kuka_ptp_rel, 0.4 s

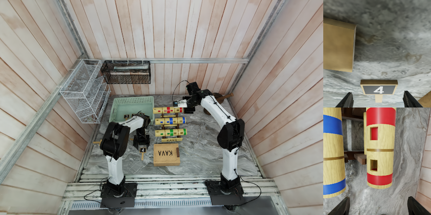R joints 21 120 117 -60 -6 -74, 472 -109 182, 38 27 -89, 91 5 40, 72. L joints -21 113 73 -68 7 -20, 246 188 26, -33 0 -94, 0 -100 0, 62. Camera -118 62 904, 63 -1 -77, -2 -100 0

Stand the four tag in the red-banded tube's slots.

R: GRIP(71.8)
L: PTP_REL {A1 -0.03, A2 -0.01, A3 0.12, A4 -0.01, A5 0.02, A6 -0.05}
L: GRIP(61.7)
